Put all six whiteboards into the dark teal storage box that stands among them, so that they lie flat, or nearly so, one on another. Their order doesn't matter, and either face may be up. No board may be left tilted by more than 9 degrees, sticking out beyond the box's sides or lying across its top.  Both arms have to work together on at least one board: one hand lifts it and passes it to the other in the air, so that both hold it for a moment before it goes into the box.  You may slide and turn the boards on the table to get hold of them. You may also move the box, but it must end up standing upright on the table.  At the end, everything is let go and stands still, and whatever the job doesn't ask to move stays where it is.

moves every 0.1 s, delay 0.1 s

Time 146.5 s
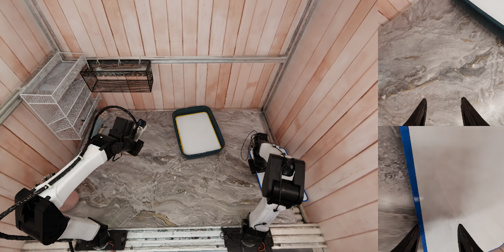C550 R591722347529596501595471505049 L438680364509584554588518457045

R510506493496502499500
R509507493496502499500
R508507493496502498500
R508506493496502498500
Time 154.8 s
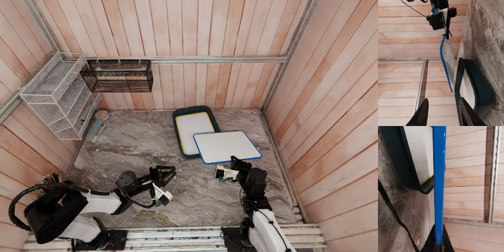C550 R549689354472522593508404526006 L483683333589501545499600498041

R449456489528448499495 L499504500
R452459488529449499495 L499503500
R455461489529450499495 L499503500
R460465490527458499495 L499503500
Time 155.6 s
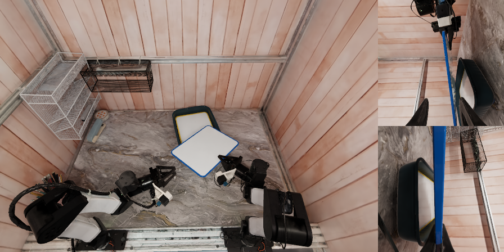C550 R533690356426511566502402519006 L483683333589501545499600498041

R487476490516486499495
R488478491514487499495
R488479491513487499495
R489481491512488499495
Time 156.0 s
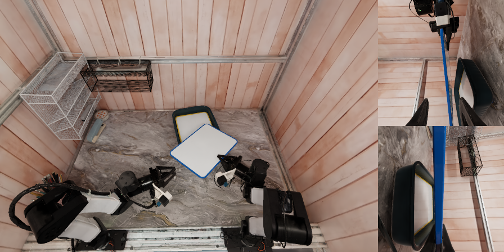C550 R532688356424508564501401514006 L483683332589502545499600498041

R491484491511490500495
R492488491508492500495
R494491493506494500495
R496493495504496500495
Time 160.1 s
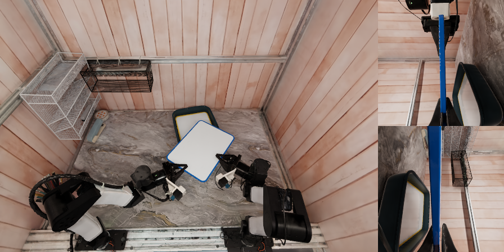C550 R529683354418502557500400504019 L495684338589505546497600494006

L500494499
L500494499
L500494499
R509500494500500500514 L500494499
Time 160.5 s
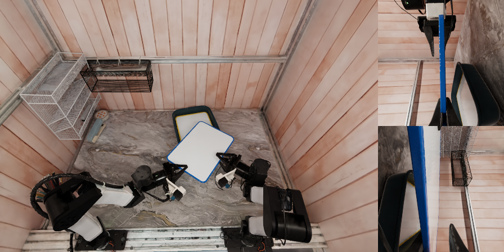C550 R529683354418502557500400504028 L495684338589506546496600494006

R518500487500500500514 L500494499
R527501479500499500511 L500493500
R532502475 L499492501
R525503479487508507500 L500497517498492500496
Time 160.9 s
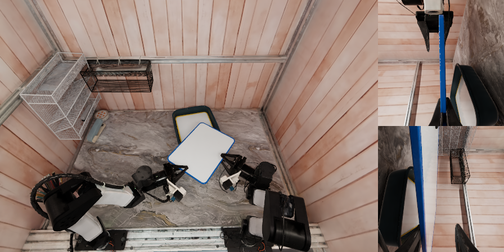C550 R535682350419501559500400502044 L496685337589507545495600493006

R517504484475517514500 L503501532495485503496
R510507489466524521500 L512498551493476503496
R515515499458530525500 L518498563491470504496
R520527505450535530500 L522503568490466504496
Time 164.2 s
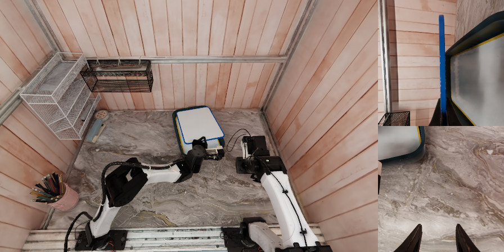C550 R557687338498588547600501503045 L516691380527520594507597477006

L494523505
L495510501497500498518
L496505499493501497518
L496512499477501494528
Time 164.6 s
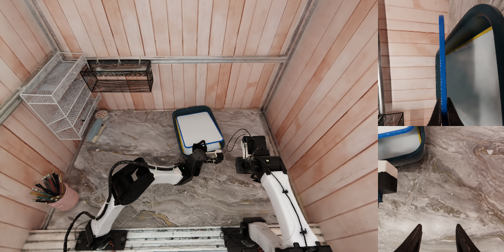C550 R557687338498588547600501502045 L516697380526521594507597476015

L495519499463502492514
L495517497455502491513
L492519491451502491507
L489523484454502495507
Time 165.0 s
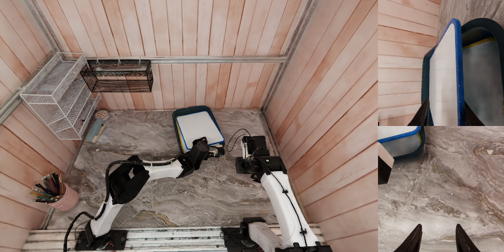C550 R557687338498588547600501502045 L519698383531540586517587453040

L488527477458503498500
L487523473467502500500
L489518471474502501500
L491498469481502502500
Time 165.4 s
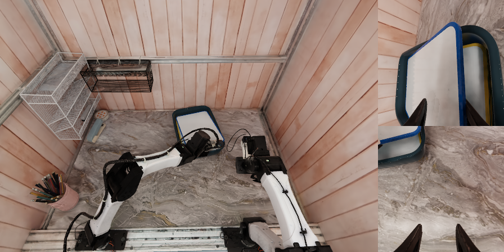C550 R557687338498588547600501502045 L519701380535562570521567429045

L493475469487501502500
L490458463492501502500
L486451456494501501500
L482460453494501503500
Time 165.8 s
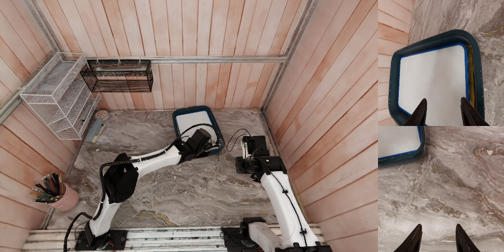C550 R557686339498588547600501502045 L519694375537567564522561424045

L478477457493500505500
L476503469491499508500
L476521479490498511500
L479527486491499511500
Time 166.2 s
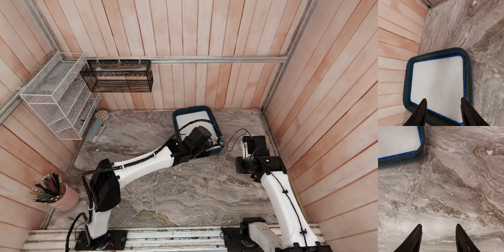C550 R557686339498588547600501502045 L519678366541564565525561425045

L481525487492499510500
L483523488492500509500
L483523488492500509500
L485519489493500507500
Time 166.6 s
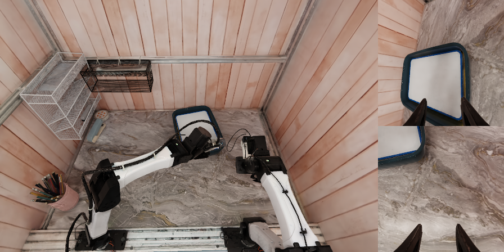C550 R557686339498588547600501502045 L517681365538567564523560423045

L489511491495500505500
L493504494497500502500
L497497497
L499495499
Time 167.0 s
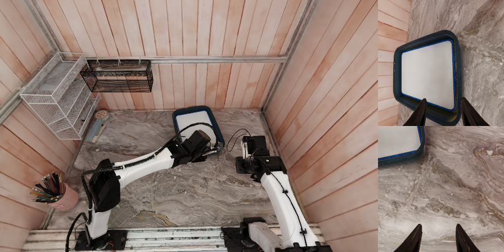C550 R557686339498588547600501502045 L513685363534572561520557421045

L501497500
hold
L501502500
L501502501
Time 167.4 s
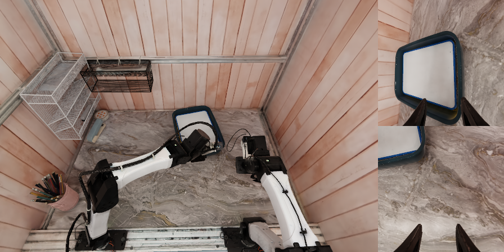C550 R557686339498588547600501502045 L513684362534572561520557421045

L501502501
L501502501
L501502501
L501502501
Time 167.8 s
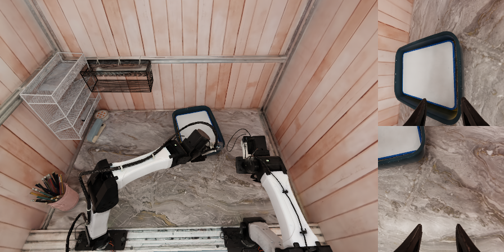C550 R557686339498588547600501502045 L513684362535572561520557421045

L501502500
hold
hold
hold
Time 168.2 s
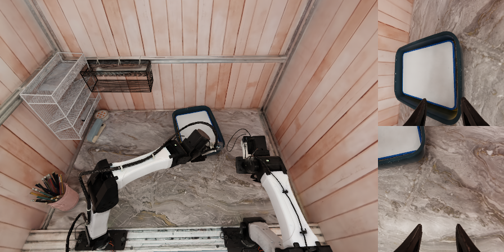C550 R557686339498588547600501502045 L513684362535572561520557421045

hold
hold
hold
hold
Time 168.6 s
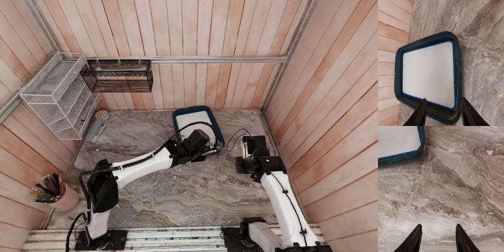C550 R557686339498588547600501502045 L513684362535572561520557421045

done
